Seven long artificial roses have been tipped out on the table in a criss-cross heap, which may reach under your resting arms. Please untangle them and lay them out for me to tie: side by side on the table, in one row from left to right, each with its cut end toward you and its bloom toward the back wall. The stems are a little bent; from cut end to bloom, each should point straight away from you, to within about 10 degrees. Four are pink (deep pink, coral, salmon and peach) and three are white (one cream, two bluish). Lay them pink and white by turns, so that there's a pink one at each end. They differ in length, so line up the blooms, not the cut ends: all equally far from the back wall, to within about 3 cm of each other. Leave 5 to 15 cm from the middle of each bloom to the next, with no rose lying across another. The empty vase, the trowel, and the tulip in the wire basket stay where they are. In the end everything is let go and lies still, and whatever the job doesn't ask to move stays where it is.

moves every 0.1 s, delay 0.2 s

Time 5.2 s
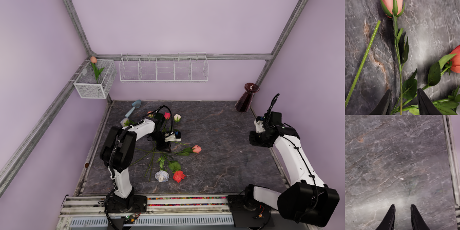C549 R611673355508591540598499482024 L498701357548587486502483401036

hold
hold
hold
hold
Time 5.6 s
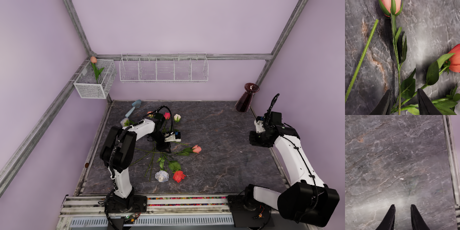C549 R611673355508591540598499482024 L498701356548586485502482402036

hold
L499506501
L498513501
L498520502
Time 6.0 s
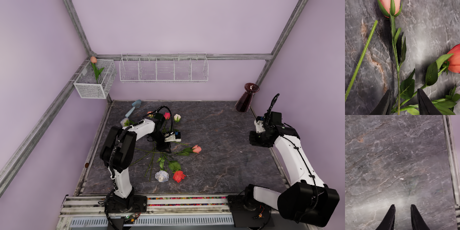C549 R611673355508591540598499482024 L498701356549586485502482402036

L499523503
L500520506502500500495
L501518507503500499495
L501515508504499499494
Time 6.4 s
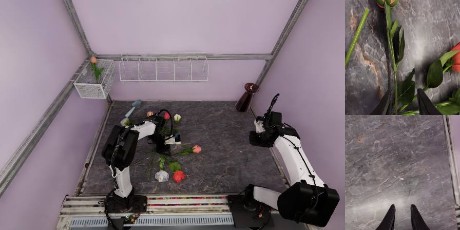C549 R611673355508591540598499482024 L497707354548586482501479402034

L501514507504499499494
L501511507504499499494
L501508508503499499494
L501506507503499499494
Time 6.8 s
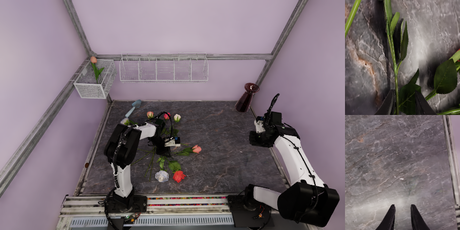C549 R611673355508591540598499482024 L498712354548586483501480402024

L501504506502499500494
L500502505502499500494
L500501505502499500494
L500501505502499500494
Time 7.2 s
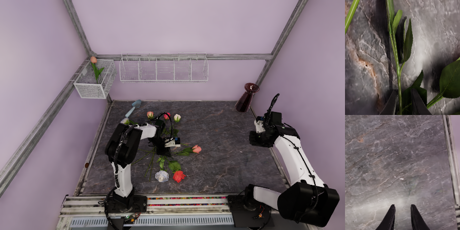C549 R611673355508591540598499482024 L498713355548586483501480402016

L500501505502499500495
L500501504501499500495
L499501503501499500495
L499501501500500500495
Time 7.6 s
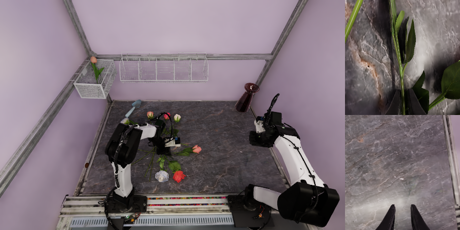C549 R611673355508591540598499482024 L498713356549586485501482402007

hold
hold
hold
L499493501500500500507
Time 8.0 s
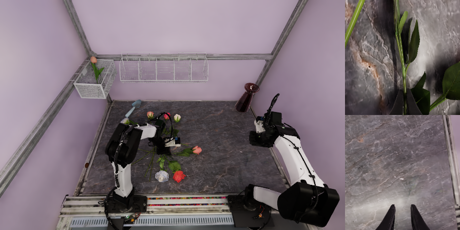C549 R611673355508591540598499482024 L498714356549586485501482402003

L499486501
L499469501
L500453501
L501432503
L501418502503500499500
L499436498
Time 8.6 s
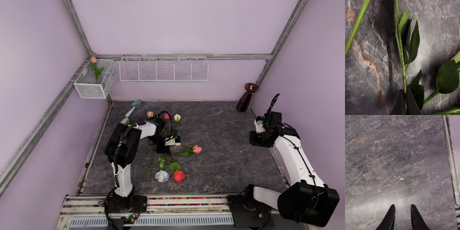C549 R611673355508591540598499482024 L498706357548586483502480402003

L497462492
L496485488497500502500
L497492491497500502500
L498492495
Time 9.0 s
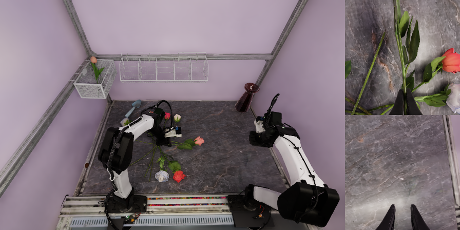C549 R611673355508591540598499482024 L498692358549586486501483402003

L499492498
L500492499
L501492501
L501492502
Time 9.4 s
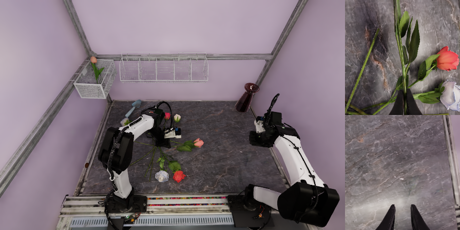C549 R611673355508591540598499482024 L498692356548586483502480402003

L501494503
L501497502
hold
hold
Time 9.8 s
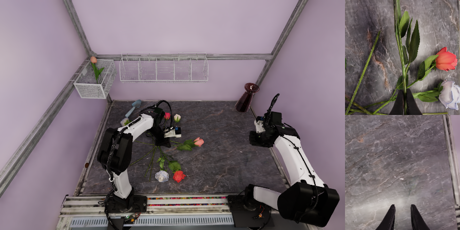C549 R611673355508591540598499482024 L498690357549586485502482402003

hold
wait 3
L505501502499497500500
L510500504499494499500
L520500508498488499500
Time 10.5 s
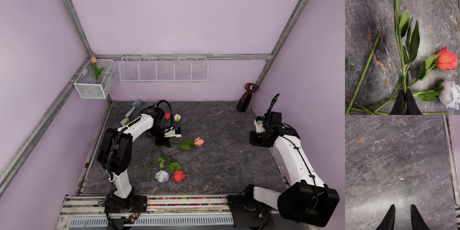C549 R611673355508591540598499482024 L498690357548586485503482402003

L528500510497483499500
L536500514496478499500
L539501517495474498500
L541501521495471498500
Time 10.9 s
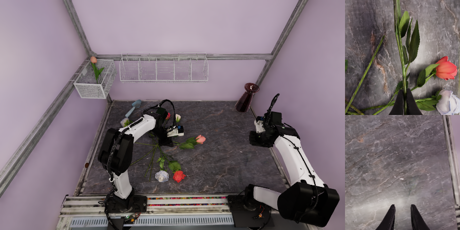C549 R611673355508591540598499482024 L504690357550586488515478404003

L542502524495470497500
L543504525495469497500
L543506526495469497500
L543506526495468496500
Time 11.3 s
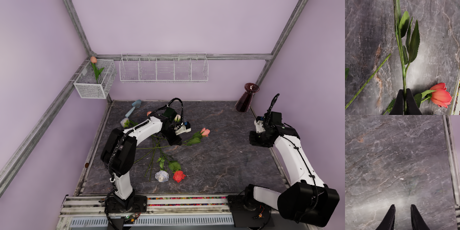C549 R611673355508591540598499482024 L517688360552585498539474411003

L544505527495468496500
L544504528496468495500
L544503528497468495500
L543504528498468494500
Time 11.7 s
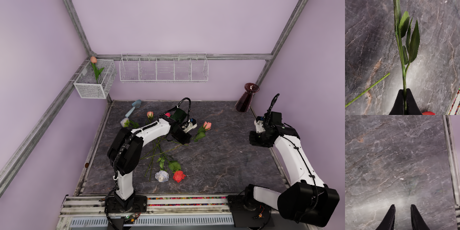C549 R611673355508591540598499482024 L529689365553584508561469427003

L543504528498468494500
L543504528499468494500
L543504528499468494500
L542504527500468494500
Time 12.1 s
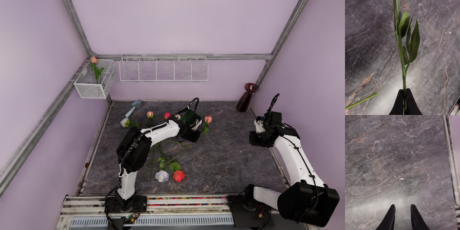C549 R611673355508591540598499482024 L542689370552583520577464448003

L541505527500468494500
L540506527500467494500
L539507527500467494500
L537510525501467494500
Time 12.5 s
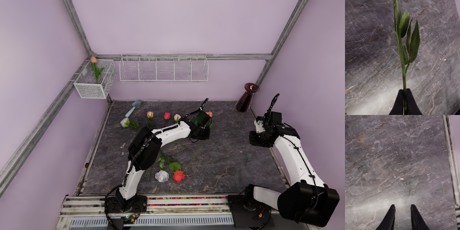C549 R611673355508591540598499482024 L558687376549580535587458475003

L535514523500468495500
L525531518500472497500
L518545516500477499500
L509554513500481501500
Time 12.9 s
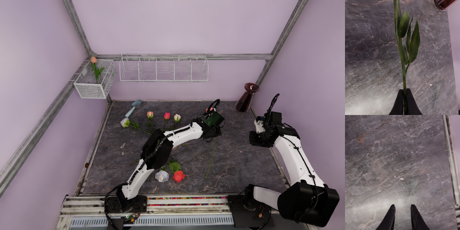C549 R611673355508591540598499482024 L571687381545576547587451495003

L506541513501486501500
L505533511503491499500
L505524510504494498500
L506523509505496498500
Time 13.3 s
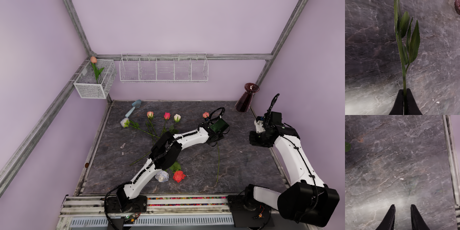C549 R611673355508591540598499482024 L571701382536580549589455509003

L503531506503497500500
L500536504502498502500
L500537503502498503500
L499535502502498503500
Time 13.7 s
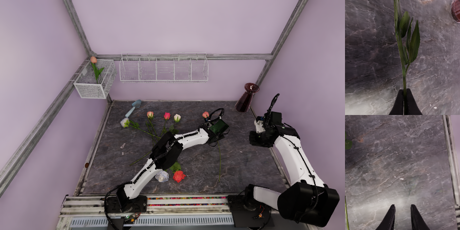C549 R611673355508591540598499482024 L573701384538577552586451509003

L500532503502498502500
L500530502502499502500
L500530502502499502500
L499529502502499503500
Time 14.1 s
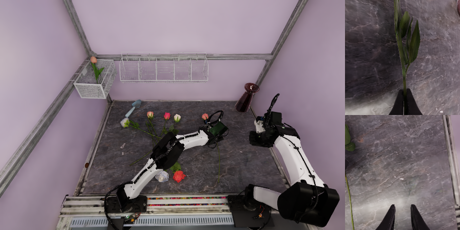C549 R611673355508591540598499482024 L573705384538577552587451510003

L499528502502499503500
L499525502501499503500
L499524502501499503500
L499524501501499503500
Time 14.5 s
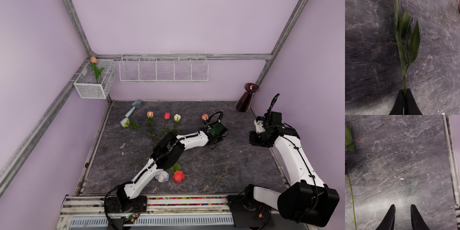C549 R611673355508591540598499482024 L573707384538576552586450509003

L499523501501499503500
L498520501501499503500
L498513500
L499505500
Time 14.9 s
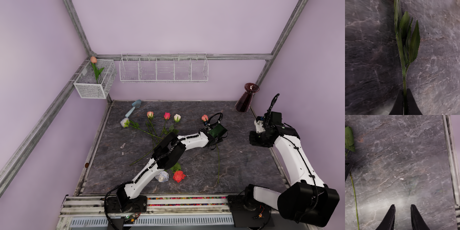C549 R611673355508591540598499482024 L573712384536577553587452510003

L499502500
L499502500
L499502500
L499502500
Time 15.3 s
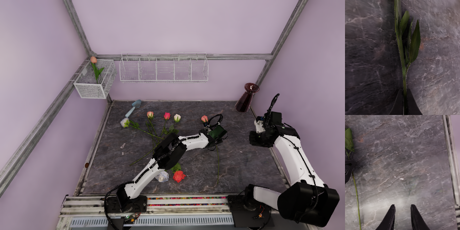C549 R611673355508591540598499482024 L573712384536577553587452510003

L499502500
L499502500
hold
L499501499500500500521
L499501499500500500521
L500500500500500500513
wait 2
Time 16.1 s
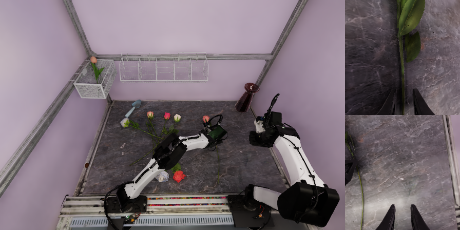C549 R611673355508591540598499482024 L573712384536576554587452509024

hold
hold
hold
hold
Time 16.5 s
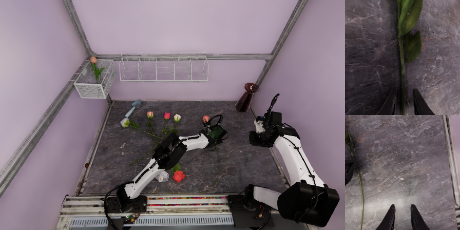C549 R611673355508591540598499482024 L573712384536576554587452509024

hold
L497490496
L495479493
L490459488499500501511
L484438483499499501511
L470428485499496501507
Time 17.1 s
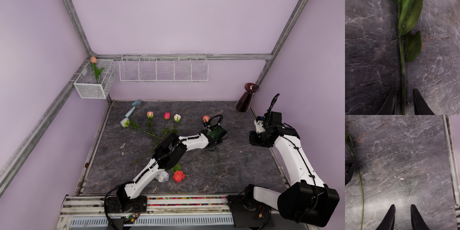C549 R611673355508591540598499482024 L572712383534577553588454510028

L460423490500492500500
L453439499501489500500
L451460505500487501500
L447478511499486503500
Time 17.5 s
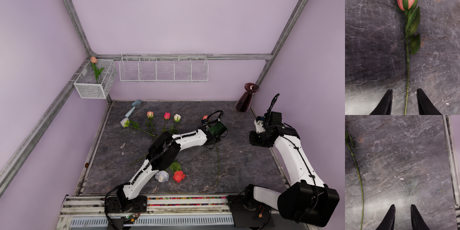C549 R611673355508591540598499482024 L562696378529580552590458513035

L460487511499488502500
L462484510500489501500
L463477509501489499500
L457473510501488499500
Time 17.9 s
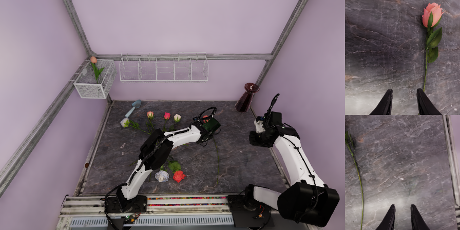C549 R611673355508591540598499482024 L549698381517585551591467525035

L467470511503489498500
L465471513503488498500
L463475511502488499500
L455479509500487501500
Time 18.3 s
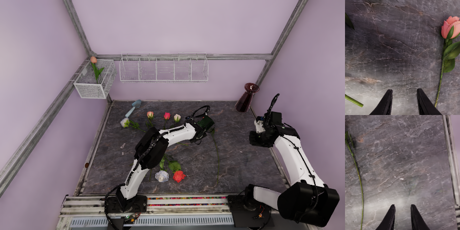C549 R611673355508591540598499482024 L538696383510586550590470533035

L464478509501489499500
L463477510501489499500
L461477508501489500500
L455478509500488500500
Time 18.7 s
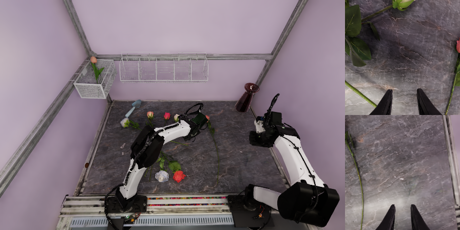C549 R611673355508591540598499482024 L527697385502588547587475543035

L464478508501490500500
L463479508501489500500
L462480507500489500500
L456480507500487500500
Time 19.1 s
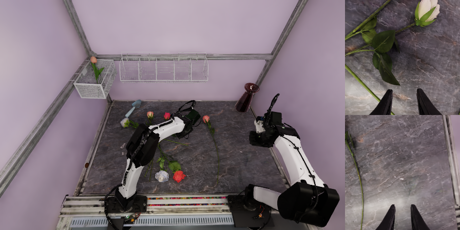C549 R611673355508591540598499482024 L515696388494590544584480551035

L464480506501489500500
L463480506501489500500
L462481505500489500500
L455481506499488500500
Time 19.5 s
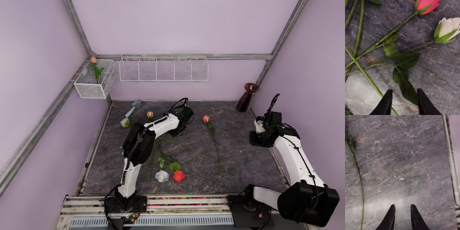C549 R611673355508591540598499482024 L503696390487591539578486561035

L464480505500490500500
L463480505500489500500
L464480504500489499500
L459480507499488499500
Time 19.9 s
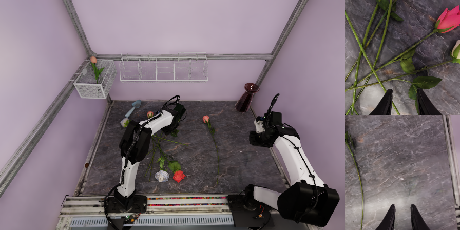C549 R611673355508591540598499482024 L491697392480592533572491569035

L468479507501490499500
L467479508501490499500
L467480507500490499500
L461482508499488499500
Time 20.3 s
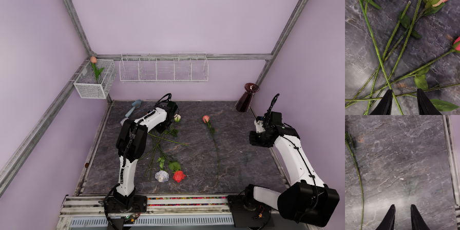C549 R611673355508591540598499482024 L479696394475593527565496576035

L469483507500491499500
L467489506498490499500
L468494505496491499500
L466496506496490499500
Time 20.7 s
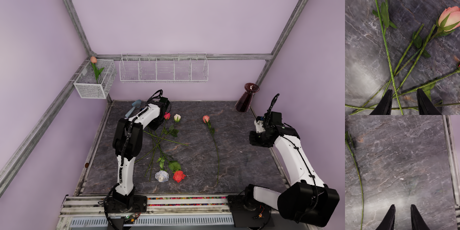C549 R611673355508591540598499482024 L468693397472593522557498582035

L470497505496491499500
L478504502497494499500
L489508501498497499500
L494510500499498499500
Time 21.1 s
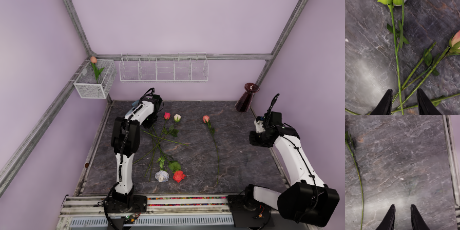C549 R611673355508591540598499482024 L459694399469594516549501587035

L494512500
L493512501500497499500
L493510502500497498500
L495508503501497498500
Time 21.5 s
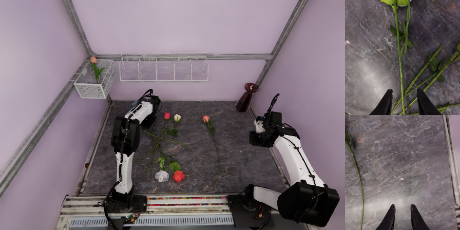C549 R611673355508591540598499482024 L457698398469594514549503587035

L495508502501498498500
L495508502
L496507502501498499500
L497504502
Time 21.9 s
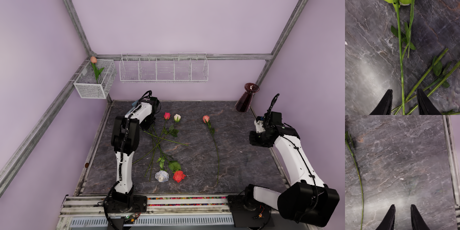C549 R611673355508591540598499482024 L456700398469594513548504588035

L498502501
L498500501
L498500500
L498500500
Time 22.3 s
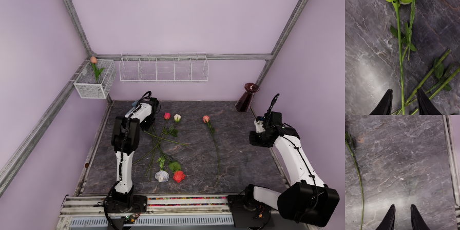C549 R611673355508591540598499482024 L456701399469594513548503588035

L498500500
L499499500
L500498501
L500498500
L500497500
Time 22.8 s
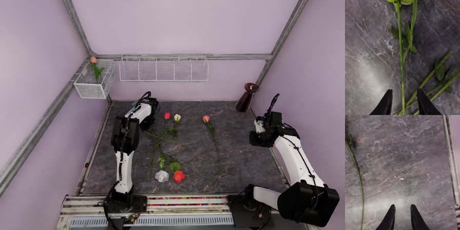C549 R611673355508591540598499482024 L455702399469594513547503588035

L500497500
L500497500
L500497500
L500503499
L500508497
L500513496
L500513498501499499500
L501511502502499499495
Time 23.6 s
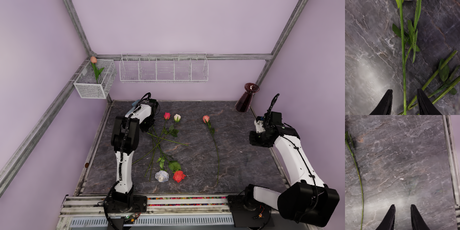C549 R611673355508591540598499482024 L455706397469594511546505588035

L501510505503500499495
L501511504502500500494
L501512503501500500494
L501510503501500500494
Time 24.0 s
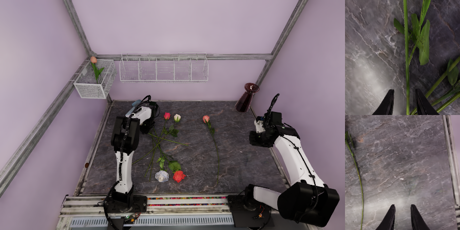C549 R611673355508591540598499482024 L455709397470594512546503589029

L501511502500500500494
L500510500499500500494
L500509500499500500494
L500509500499500501494
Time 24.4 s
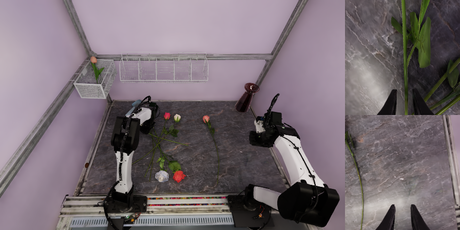C549 R611673355508591540598499482024 L455710398470594514546501589020

L500509499498500501494
L500508499498500501494
L500508499498500501495
L500507499499501501495
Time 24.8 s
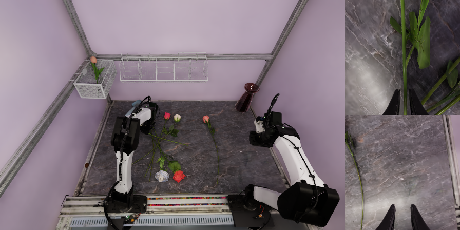C549 R611673355508591540598499482024 L455710398470594514545501589011

L500504500499501501495
L500501500500501500495
hold
hold
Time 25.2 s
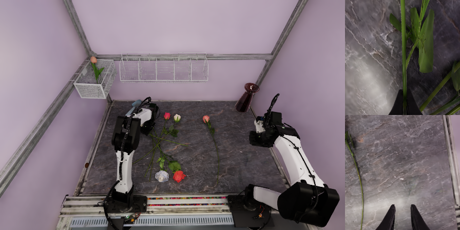C549 R611673355508591540598499482024 L455712397470595513545502589003

hold
L500500500500500500507
L500493500
L500487500
L500471500
L500456500
L500437502
L500423500
